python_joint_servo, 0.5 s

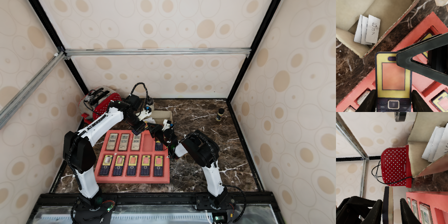R joints 41 120 49 69 -5 92, 392 50 131, 71 71 -2, -4 1 -100, 29. L joints -26 108 98 -63 6 18, 368 101 153, 21 -21 -96, -72 -70 0, 48. Camera -129 -55 885, 64 -1 -77, -1 -100 0
right.servo_j([0.718, 2.089, 0.856, 1.212, -0.079, 1.597])
right.gripper.move(0.029)
left.servo_j([-0.457, 1.888, 1.702, -1.102, 0.097, 0.314])
left.gripper.move(0.048)

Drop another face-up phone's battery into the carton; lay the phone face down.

right.servo_j([0.718, 2.087, 0.854, 1.229, -0.081, 1.609])
right.gripper.move(0.000)
left.servo_j([-0.457, 1.885, 1.701, -1.104, 0.095, 0.314])
left.gripper.move(0.037)
